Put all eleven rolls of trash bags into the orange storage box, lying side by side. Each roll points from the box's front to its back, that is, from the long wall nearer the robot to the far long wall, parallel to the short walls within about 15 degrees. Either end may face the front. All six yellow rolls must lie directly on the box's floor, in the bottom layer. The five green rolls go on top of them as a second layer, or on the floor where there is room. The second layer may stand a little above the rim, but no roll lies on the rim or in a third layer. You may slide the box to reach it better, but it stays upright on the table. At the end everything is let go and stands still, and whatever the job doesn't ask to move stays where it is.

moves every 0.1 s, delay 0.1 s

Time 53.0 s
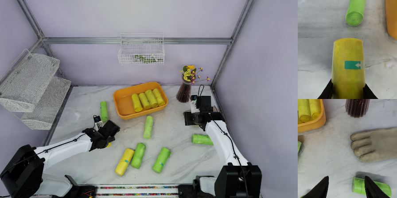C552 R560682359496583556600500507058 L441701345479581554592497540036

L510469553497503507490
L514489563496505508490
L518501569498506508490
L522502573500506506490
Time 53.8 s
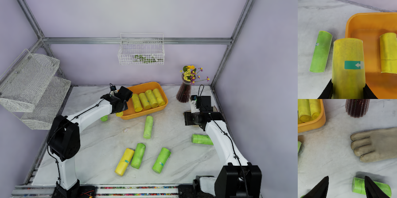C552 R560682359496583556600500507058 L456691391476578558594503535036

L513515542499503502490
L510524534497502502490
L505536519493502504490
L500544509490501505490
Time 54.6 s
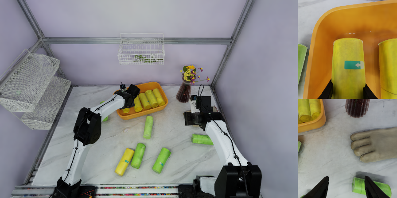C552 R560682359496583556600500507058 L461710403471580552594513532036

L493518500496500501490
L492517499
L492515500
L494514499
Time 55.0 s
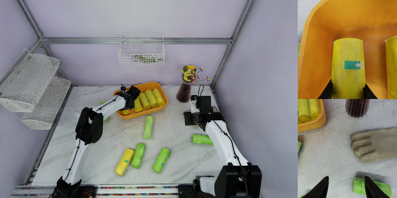C552 R560682359496583556600500507058 L460714403469581550593515533036

L496511499
L498509499
L498510499
L498508499
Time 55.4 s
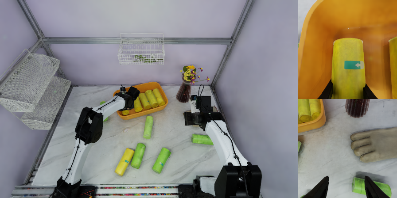C552 R560682359496583556600500507058 L459715403469581550593516532036

L499507499
L499505499
L501503499
hold
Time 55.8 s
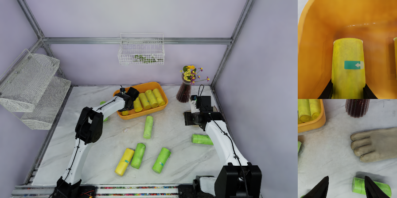C552 R560682359496583556600500507058 L459717403470582549593516532036

hold
hold
hold
L503499501500500500516
L505498502500500500516
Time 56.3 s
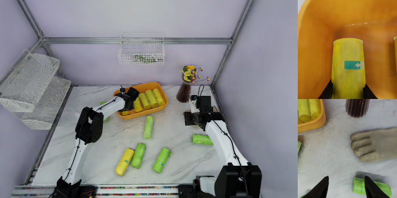C552 R560682359496583556600500507058 L459717403470582548594516532037

L505496502500500500513
L504494501
L505481499
L506469500
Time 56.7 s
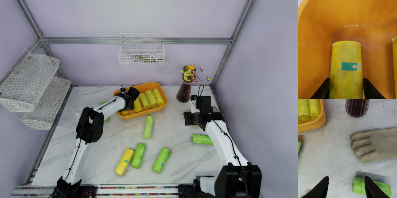C552 R560682359496583556600500507058 L459717404470582549594515532050

L509445497501502499500
L510430491501504499500
L509429467500508498500
L510422448502512497500
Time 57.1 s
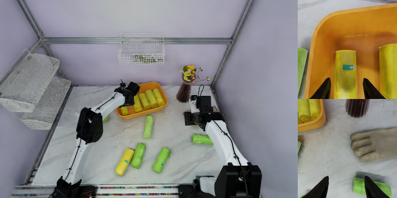C552 R560682359496583556600500507058 L461705404471582549594515530050

L509431427505517494516
L510444421508519491516
L510464422510521489509
L513476428511522488500
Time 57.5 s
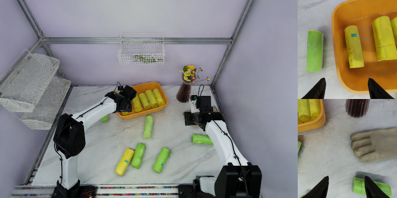C552 R560682359496583556600500507058 L460692380481583552598513516066

L514481430512523487500
L516479430512524486500
L516477430513524485500
L515477429512524485500
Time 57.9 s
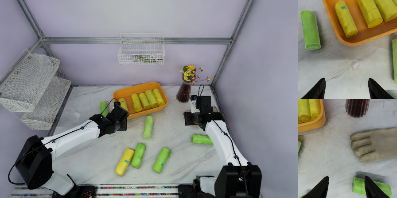C552 R560682359496583556600500507058 L461691351503580560599503490066

L513481426511523485500
L511486424509522487500
L509493424508520488500
L506499424507517490500
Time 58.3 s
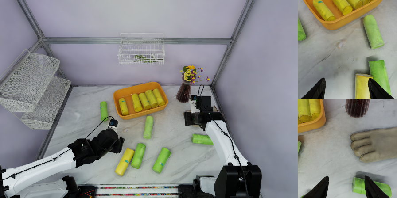C552 R560682359496583556600500507058 L464688325530572562593493463066

L501510433505511492500
L496519442504506494500
L494526463503499496500
L494529479503496496500
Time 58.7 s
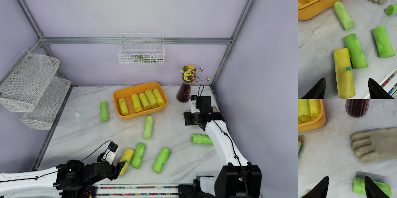C552 R560682359496583556600500507058 L467693303546568557583490445066

L496522498503493495500
L500515508503493494500
L504503509502494493500
L506495507502496493500
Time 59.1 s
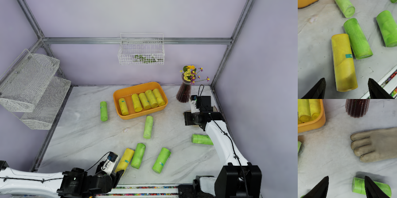C552 R560682359496583556600500507058 L465703300543569558584492447066

L505491505502497493500
L503492504502497494500
L501493504502497495500
L499494504502497496500
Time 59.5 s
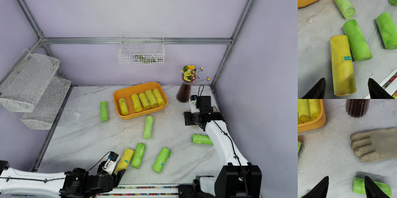C552 R560682359496583556600500507058 L466703300544567559585490447066

L499495503501498497500
L499496502
L500498501
hold
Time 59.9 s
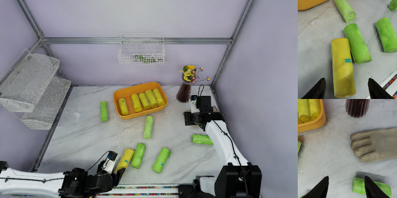C552 R560682359496583556600500507058 L466702301545565561585488449066

hold
hold
L500512504500498503500
L500523508499496506500
L501529511499494508500
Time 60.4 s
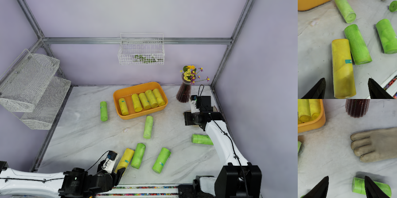C552 R560682359496583556600500507058 L466703302544565561586488450066

L503531511499494509500
L507521508499495505500
L509513507499496501500
L509509507500496500500
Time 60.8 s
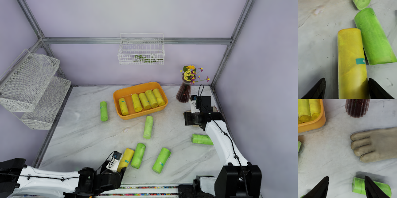C552 R560682359496583556600500507058 L465714305531571563590500456066

L509509507500497500500
L508509507
L509508507500499499500
L508504504
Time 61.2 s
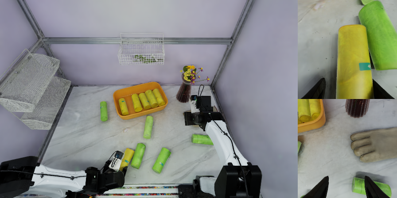C552 R560682359496583556600500507058 L466718307527572564592501460066

L506503501
L504501499
L502502499
L501502499
